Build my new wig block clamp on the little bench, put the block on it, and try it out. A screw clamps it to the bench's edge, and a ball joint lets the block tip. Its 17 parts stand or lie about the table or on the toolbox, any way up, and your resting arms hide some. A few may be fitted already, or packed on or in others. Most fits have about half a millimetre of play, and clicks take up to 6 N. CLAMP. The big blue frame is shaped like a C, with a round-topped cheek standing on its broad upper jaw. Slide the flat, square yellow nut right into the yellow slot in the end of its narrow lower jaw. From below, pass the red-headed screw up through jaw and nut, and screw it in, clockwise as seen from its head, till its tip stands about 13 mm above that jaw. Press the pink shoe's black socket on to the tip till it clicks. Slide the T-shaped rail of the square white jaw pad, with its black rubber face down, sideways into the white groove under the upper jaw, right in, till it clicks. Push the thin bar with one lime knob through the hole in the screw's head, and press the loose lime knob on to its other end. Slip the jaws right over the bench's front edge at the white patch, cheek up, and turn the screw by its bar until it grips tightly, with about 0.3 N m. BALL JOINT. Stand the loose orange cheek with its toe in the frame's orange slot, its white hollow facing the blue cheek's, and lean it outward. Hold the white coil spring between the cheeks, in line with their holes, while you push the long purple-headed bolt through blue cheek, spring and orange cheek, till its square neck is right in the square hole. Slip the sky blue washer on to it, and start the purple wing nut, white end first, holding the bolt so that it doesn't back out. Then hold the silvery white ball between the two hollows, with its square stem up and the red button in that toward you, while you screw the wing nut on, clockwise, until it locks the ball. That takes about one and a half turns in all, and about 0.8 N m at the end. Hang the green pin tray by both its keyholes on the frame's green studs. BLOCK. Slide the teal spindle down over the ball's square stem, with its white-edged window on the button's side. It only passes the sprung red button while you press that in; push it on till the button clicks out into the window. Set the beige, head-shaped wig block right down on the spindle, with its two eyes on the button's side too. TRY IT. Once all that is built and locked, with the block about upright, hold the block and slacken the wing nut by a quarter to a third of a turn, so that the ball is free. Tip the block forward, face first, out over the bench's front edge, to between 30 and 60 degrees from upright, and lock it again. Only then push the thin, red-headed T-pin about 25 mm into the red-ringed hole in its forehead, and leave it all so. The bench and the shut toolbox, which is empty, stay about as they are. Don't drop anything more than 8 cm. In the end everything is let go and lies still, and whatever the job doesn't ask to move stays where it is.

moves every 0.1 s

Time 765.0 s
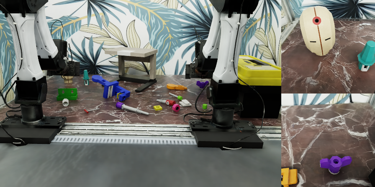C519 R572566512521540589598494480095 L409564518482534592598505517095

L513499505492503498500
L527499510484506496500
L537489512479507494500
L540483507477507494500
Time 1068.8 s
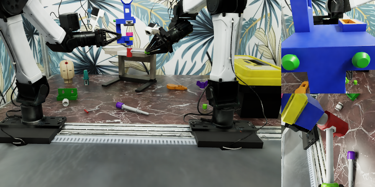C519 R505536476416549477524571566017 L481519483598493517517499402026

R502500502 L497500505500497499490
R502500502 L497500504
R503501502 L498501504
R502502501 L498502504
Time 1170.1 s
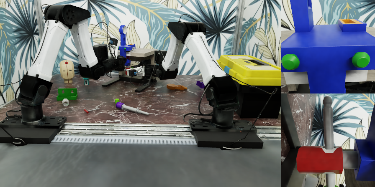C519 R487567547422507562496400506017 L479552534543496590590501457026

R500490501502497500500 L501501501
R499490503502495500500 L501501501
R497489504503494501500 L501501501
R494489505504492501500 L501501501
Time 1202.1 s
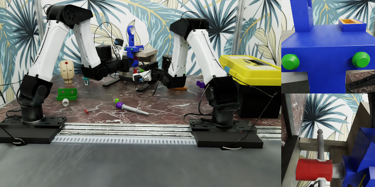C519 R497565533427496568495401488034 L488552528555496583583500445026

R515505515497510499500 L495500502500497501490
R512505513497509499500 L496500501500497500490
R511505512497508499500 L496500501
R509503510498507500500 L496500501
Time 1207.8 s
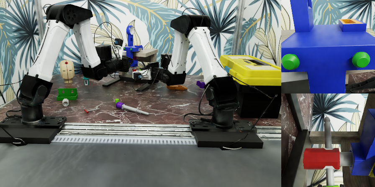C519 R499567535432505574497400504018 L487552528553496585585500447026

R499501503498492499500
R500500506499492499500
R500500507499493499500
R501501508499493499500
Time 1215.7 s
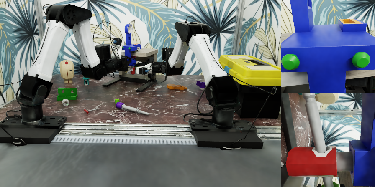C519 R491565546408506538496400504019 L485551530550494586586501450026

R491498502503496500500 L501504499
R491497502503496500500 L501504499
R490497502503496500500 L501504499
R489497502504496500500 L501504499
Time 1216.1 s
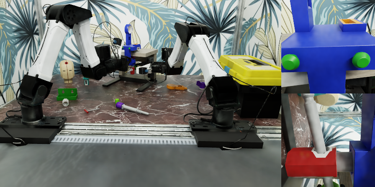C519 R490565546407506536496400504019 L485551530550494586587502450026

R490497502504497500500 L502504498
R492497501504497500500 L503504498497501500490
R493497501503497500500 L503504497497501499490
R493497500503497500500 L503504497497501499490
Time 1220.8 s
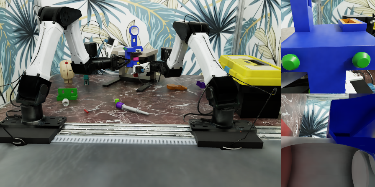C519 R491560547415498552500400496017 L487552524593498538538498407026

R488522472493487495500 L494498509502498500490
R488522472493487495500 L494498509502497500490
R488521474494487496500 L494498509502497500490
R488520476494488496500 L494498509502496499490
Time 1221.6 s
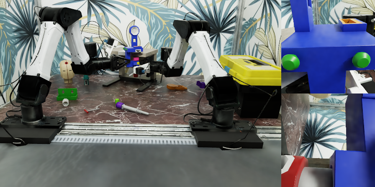C519 R490561542412500547497400495017 L487552524594497535535499406026

R495516492494495499500 L495498508501495500490
R496516493494496499500 L495498507501496500490
R496515494494497499500 L497498506501496500490
R497515495494497499500 L497498505501497500490
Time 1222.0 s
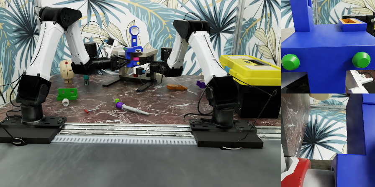C519 R490561542411501546497400496017 L487552524594497535535499406026

R497514495494497499500 L497498505501497500490
R497514495494497499500 L497498505501497500490
R497512495495498500500 L498498504501497500490
R497511496496498500500 L498498504501497500490
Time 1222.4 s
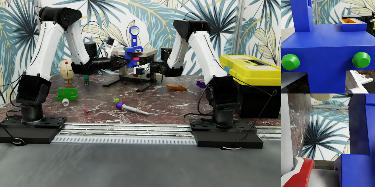C519 R490562541411502545497400497017 L487552524594497535535499406026

R497511496496498500500 L498498504501497500490
R497511496496498500500 L498498504501497500490
R497511496496498500500 L498499504501497500490
R497511496496498500500 L498498504501497500490
R497511496496498500500 L498498504501497500490
R497511496496498500500 L498498504501497500490
R497511496496498500500 L498498504501497500490
R497511496496498500500 L498498504501497500490
R497511496496498500500 L498498504501497500490
R499508497496497500490 L498498504501497500490
R501504497495496501490 L498498504501497500490
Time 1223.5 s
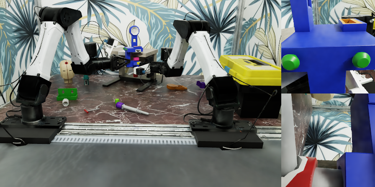C519 R490562541411503545496400498008 L487552524594497535535499406026

R501500499496496502489 L498498504501497500490
R501496502498497503500 L498498504501497500490
R502495505499499502500 L498499504
R505497510500502502500 L498498504
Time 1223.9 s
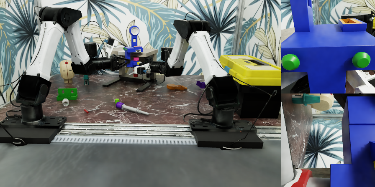C519 R488562539407502538498400501000 L487552524593497536536500407026

R510499517500507501500 L498498503
R514499522501509501500 L498498503
R520498520502509501500 L498498503
R525498517503509501500 L498498503
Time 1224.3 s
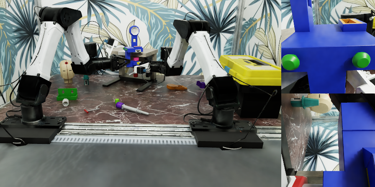C519 R488561538407502536499400502000 L487552524593497536536500407026

R534499512503509500500 L498499503
R541500509503509500500 L498499503
R545499507503510500500 L498498502
R545493508504510500500 L498499502
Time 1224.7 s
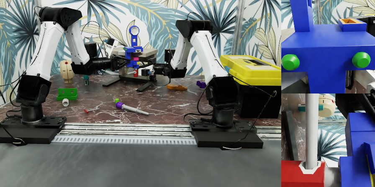C519 R493564534406503533498400504000 L487552524593497537537500407026

R544493510504512500514 L499499501
R543493511505514500510
R535496510505514499507
R528502510503514499500
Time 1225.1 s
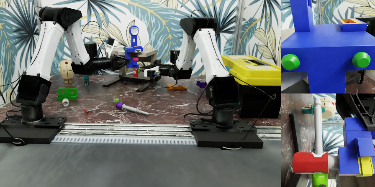C519 R499565529405504532498400505011 L487552525592497538538500408026

R523501512504514499500
R522494517506514499500
R523492518507514499500
R523491519507515499500
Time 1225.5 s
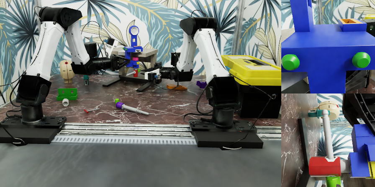C519 R499568527405505532497400507011 L487552525592497538538500408026

R522493518507514498500
R522494518507514498500
R521494518507514498500
R521494519507514498500
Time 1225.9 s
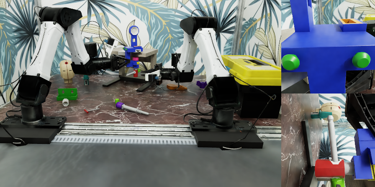C519 R500569525405506532496400508011 L487552525592497538538500408026

R520492521507514499500
R520490523507514499500
R520490523507515499500
R520490523507515499500
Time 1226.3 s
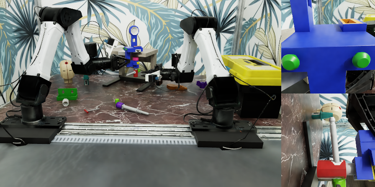C519 R500569524405506532496400507011 L487552525592497538538500408026

R520490524507515499500
R518491523506513499500
R515494520504512499500
R512497516502509500500
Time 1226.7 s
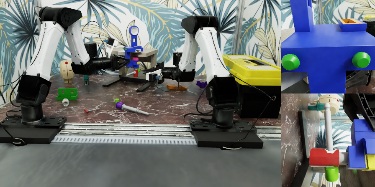C519 R503567527408505539496400502011 L487552525592497538538500408026

R507499511501507500500
R503499506500504500500
R501500503
hold
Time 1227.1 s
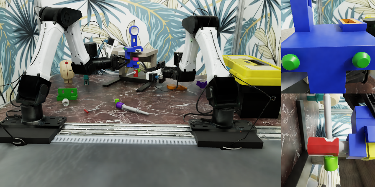C519 R504567530410505543495400502011 L487552525592497538538499408026

hold
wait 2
L496498497501499500490
L493496493502498499490
L491496490502497499490
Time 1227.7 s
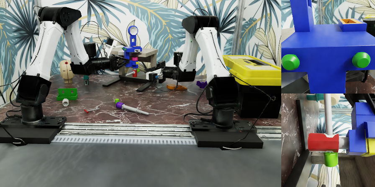C519 R504567530410505544495400502011 L486552524592497539539499408026

L490496488502497499490
L491496486502497500490
L491496483502496500490
L493496485501494500490
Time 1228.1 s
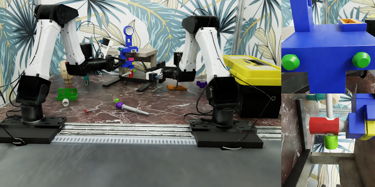C519 R504567530410505544495400502011 L480552521589498545545498411026

L495497488501493501490
L498497492501491501490
L500498496500489502490
L501490499503488501490
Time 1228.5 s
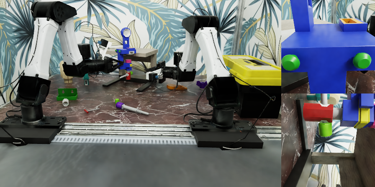C519 R504567530410505544495400502011 L478554519585501553553495415026

L499490500503488501490
R496498497501502501500 L498490501503487501490
R493496493503505502500 L497490502503486501490
R491496488503506502500 L496490503503486501490
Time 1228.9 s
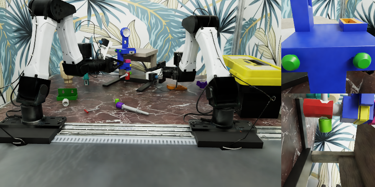C519 R504567530411505545496400502011 L478553518580503560560496420026

R487497484503505502500 L495490503503485501490
R485496483503505502500 L494490504503485501490
R487496485504505503500 L494490504502484501490
R488496485504506503495 L493490505502485501490
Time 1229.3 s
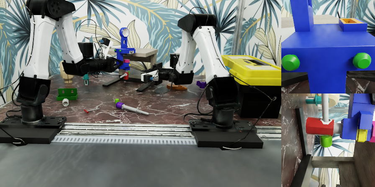C519 R500567524413504548497400502011 L477553518573506568569496427026

R489496485504506503495 L492490505502484501490
R488496484503506503500 L491490505502484501490
R488495484503506503500 L491490505502484501490
R493493490504505503500 L493490504503487500490
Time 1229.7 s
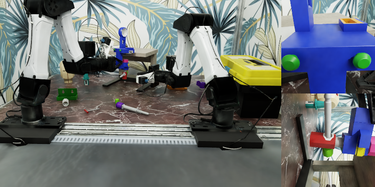C519 R495568519415503552498400502002 L476553518564508576577498436026

R495495491503504502500 L493490504503488500490
R496497493502504502500 L493490504503489500490
R495499490501503501500 L493490503503490500490
R493499489 L493490503503490500490
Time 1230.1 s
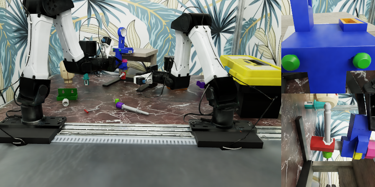C519 R493568517416502555499400502002 L475553519559509580581499441026

R495499491 L495490503503492499490
R497498494 L495490502502490499490
R498497494502499501500 L494489502502488500490
R498498494 L494489501502487500490
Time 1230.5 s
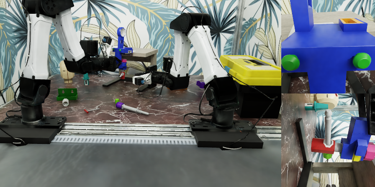C519 R493568516417502555499400502002 L474553519555510583584499445026

R498498494 L493488501502486500490
R498498495 L499475501507489497490
R498498495 L507450504516491493490
R499498495 L515434506522496489490
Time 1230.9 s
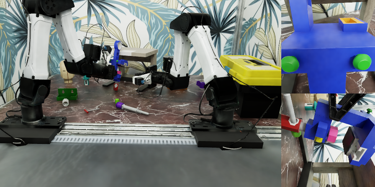C519 R493568516417502555499400502002 L468566517539530587591502459026

R498498495 L515434507521499489490
R498499496 L514434508521500488490
R498499497 L515434508521501488490
R499500498 L515434508521502488490
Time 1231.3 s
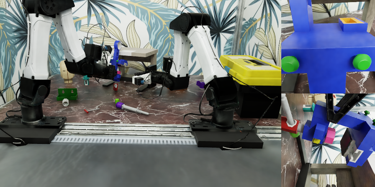C519 R492567515416501555499400501002 L468566517537530588592502461026

L515435508521502488490
R500502499 L514437509521502488490
R500502500 L511444508519502488490
R500502500 L506454506516501490490
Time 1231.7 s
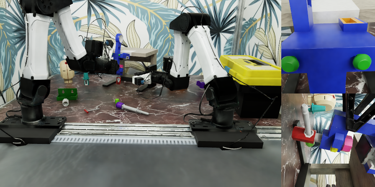C519 R492567515416500555500400500002 L471558518539522589592502460026

R500502500 L503465504513501491490
R500502500 L502472503511501493490
R500502500 L502476503510501494490
R500502500 L502480502508501495490
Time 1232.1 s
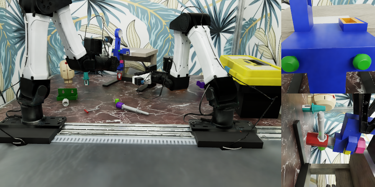C519 R492567515416500555500400500002 L471554518539516590592502460026

R500502500 L502485501506500496490
L502490501504500497490
L501495500502500498490
R500502500
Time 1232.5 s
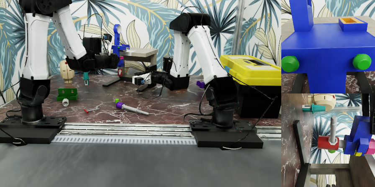C519 R492567515416500555500400500002 L472549519540509591592500460026

hold
L500503500
L500504500
L500504500
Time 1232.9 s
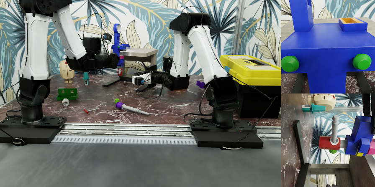C519 R492567515416500555500400500002 L472549519540509591592500460026

L500504500
L500504500
L500504500
L500503500
L500503500
L504505504498501501490
L507506507497501501490
L509505510497502501490
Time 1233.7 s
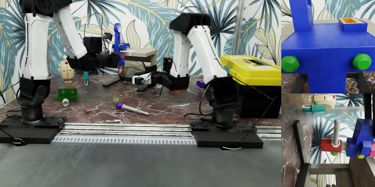C519 R492567515416500555500400500002 L473548520540508591592500460026

L510506510497502501490
L507508506497502501490
L505510504498501501490
L502511503498501500490
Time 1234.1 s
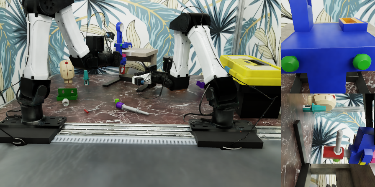C519 R492567515416501555499400500002 L475548522541508591591500459026

L502510504500501499490
L502505504
L504500504504501497490
L504498505504501497490
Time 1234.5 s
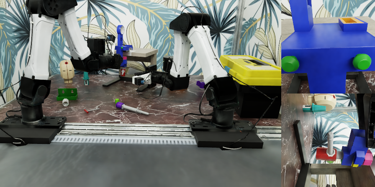C519 R492567515416501555499400500002 L475551523541509591591500459026

L504500506504501498490
L503500506504501498490
L503501506504501498490
L502502506503501498490
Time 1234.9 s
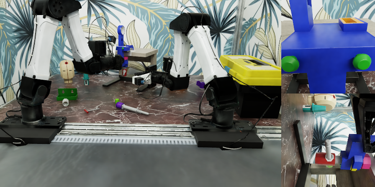C519 R492567515416501555499400500002 L476551525541506591591499459026

L501501504
L500501502
hold
hold
hold
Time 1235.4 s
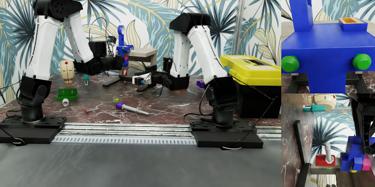C519 R492567515416501555499400500002 L477551526541505591591499459026

hold
hold
hold
R500500500500500500505
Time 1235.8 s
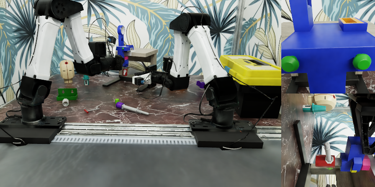C519 R492567515416501555499400500002 L477551526542504591591499458026

hold
hold
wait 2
L501499503502500500490
L502498506504500499490
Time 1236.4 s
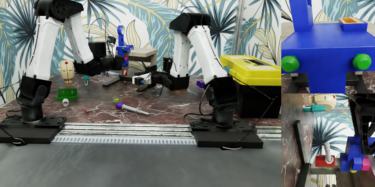C519 R492567515416501555499400500003 L477552526542503591591499458026

L504500509504500499490
L504501510504500499490
L505502511502500500490
L505502511
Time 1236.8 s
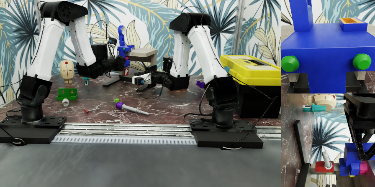C519 R492567515416501555499400500003 L478552529542499591591499458026

L504502508
L504502508
L504503507
L504503507
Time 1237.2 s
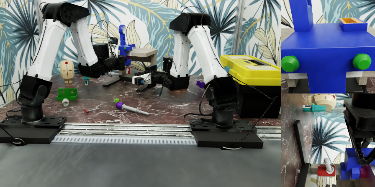C519 R492567515416501555499400500003 L479551532542498591591498458026

L503504507498500502490
L503505506498500503490
L503507505498500503490
L502509503498500502490
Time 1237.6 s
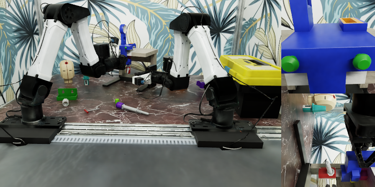C519 R492567515416501555499400500003 L480551534541497591591499458026

L502509502
L501507501
L501505501
L501505501
L501504501
L501505501
L501504501
L501504501
L501504501
L501504501
L500504501
L501504501
L501504501
R495502504503505498500 L500504501
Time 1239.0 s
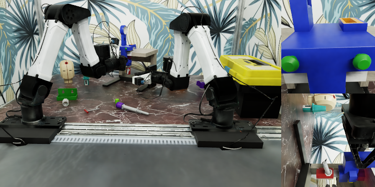C519 R492567515416501555499400500003 L480552534541498591591499458026

R490504507507509496500 L500504501
R484506508510511493500 L501504501
R483504510513511492500 L501504501
R483500512515511492500 L501504501
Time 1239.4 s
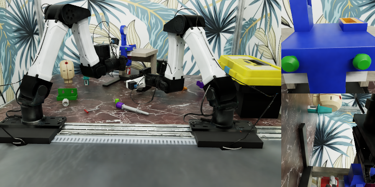C519 R486570514419502559493400495003 L480552534541498591591499458026

R483499512516510492500 L501504501
R485500513512507493500 L501504501
R487500514508504495500 L500504501
R494498514505503496500 L500504501
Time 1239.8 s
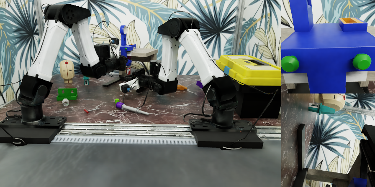C519 R480571515421502562488402487003 L480552534541498591591499458026

R495497514504503498500 L501504501
R494498512503502498500 L501504501
R493497512503502499500 L501504501
R494498509502501499500 L500504501
